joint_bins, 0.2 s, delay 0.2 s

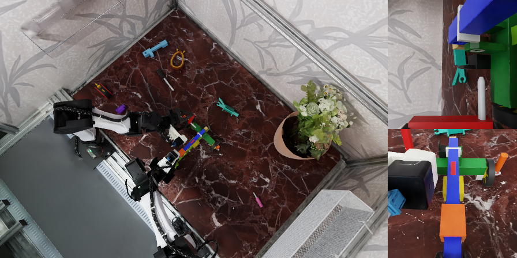R joints 78 90 57 -40 51 68, 193 -27 131, 80 3 -60, 3 -100 -1, 14. L joints -37 94 31 44 -8 76, 353 59 112, 82 -47 -32, -38 -2 -93, 62. Camera 179 -152 1166, 15 15 -98, 71 -70 0

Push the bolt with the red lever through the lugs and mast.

128 128 128 128 128 128 0 128 128 128 128 128 128 56
